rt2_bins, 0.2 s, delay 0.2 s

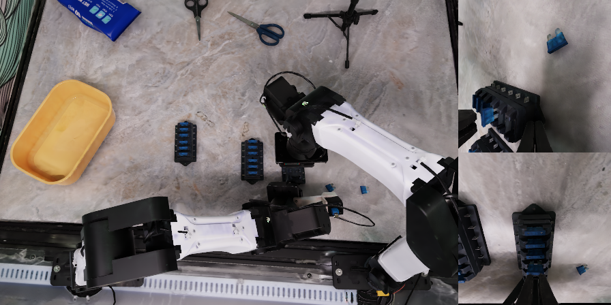R 233 -127 63, -2 -4 -100, 1 -100 4, 5. L 182 -122 18, 64 -31 -71, -76 -14 -63, 0. Camera -2 -5 845, 31 3 -95, 1 -100 -3

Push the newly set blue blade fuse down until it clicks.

0 127 128 125 126 130 128 244 128 128 128 127 128 128 255
